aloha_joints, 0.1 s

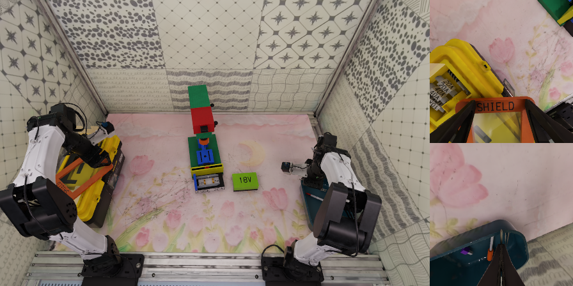R joints -19 90 63 -51 0 -91, 296 -403 95, 18 -7 -98, 93 -30 19, 2. L joints 19 95 92 -77 12 56, 324 382 201, 23 -16 -96, -61 -79 -2, 79. Camera -120 -50 883, 60 2 -80, 2 -100 0
[0.331, 1.661, 1.600, -1.340, 0.204, 0.969, 0.86, -0.325, 1.572, 1.093, -0.893, 0.006, -1.584, 0.02]

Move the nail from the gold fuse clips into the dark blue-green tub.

[0.333, 1.674, 1.602, -1.362, 0.191, 0.972, 0.85, -0.412, 1.571, 1.143, -0.883, -0.014, -1.661, 0.00]
